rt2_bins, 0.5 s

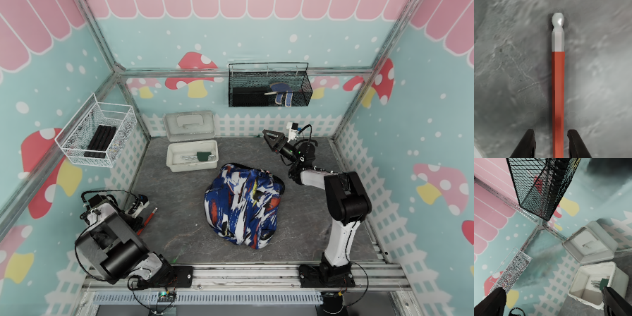R 497 -91 275, 60 77 21, 52 -17 -84, 84. L 186 458 40, 22 -8 -97, -40 -92 -1, 31. Camera -111 43 881, 62 -1 -78, 0 -100 1

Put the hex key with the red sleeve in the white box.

0 128 128 128 128 128 128 27 128 128 113 128 128 129 169
